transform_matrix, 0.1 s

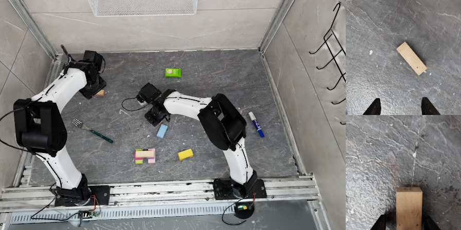R 326 29 15, 22 22 -95, 72 -69 0, 43. L 426 296 107, 32 29 -90, 71 -70 3, 46. Camera -108 -29 862, 47 -3 -88, -4 -100 1
right matrix: 0.656 0.723 0.215 0.326 0.689 -0.691 0.220 0.029 0.308 0.004 -0.951 0.015; gripper: 0.043
left matrix: 0.623 0.713 0.322 0.426 0.652 -0.701 0.290 0.296 0.433 0.029 -0.901 0.107; gripper: 0.046

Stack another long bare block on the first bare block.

right matrix: 0.654 0.723 0.220 0.329 0.686 -0.690 0.230 0.030 0.318 0.001 -0.948 0.017; gripper: 0.040
left matrix: 0.268 0.953 0.142 0.462 0.842 -0.303 0.447 0.311 0.469 0.000 -0.883 0.080; gripper: 0.045
